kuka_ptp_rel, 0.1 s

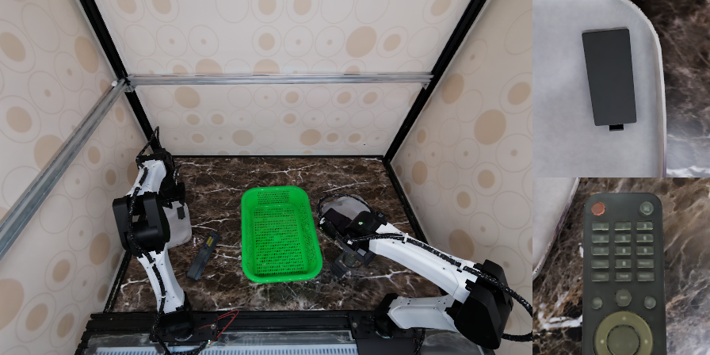R joints 42 73 56 -73 35 93, 209 -245 152, 38 -43 -82, -76 -64 -1, 73. L joints 13 119 101 -70 0 -2, 398 397 102, 4 1 -100, 25 -97 0, 39. Camera -129 65 881, 65 -1 -76, -1 -100 1

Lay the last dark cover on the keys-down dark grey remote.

R: GRIP(73.1)
L: PTP_REL {A1 0.23, A2 0.64, A3 0.55, A4 0.11, A5 0.02, A6 -0.25}
L: GRIP(40.3)
